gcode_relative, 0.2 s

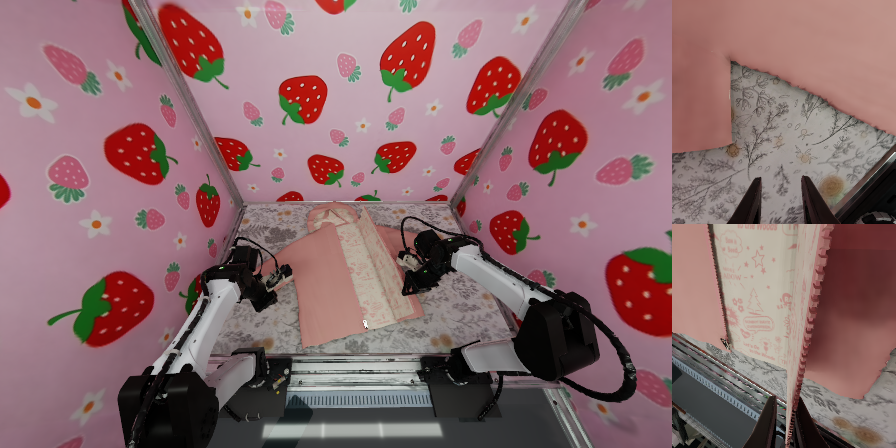R 209 -177 117, -15 39 -91, 26 -87 -41, 14. L 196 279 114, 14 -21 -97, -79 -62 2, 30. Camera -52 63 799, 64 0 -77, -1 -100 0

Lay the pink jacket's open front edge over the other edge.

T1 G91 G1 X-4.0 Y18.2 Z5.7 A-7.5 B-1.5 C-0.1 S11.6
T2 G91 G1 X0.0 Y0.0 Z0.0 A0.0 B0.0 C0.0 S29.2
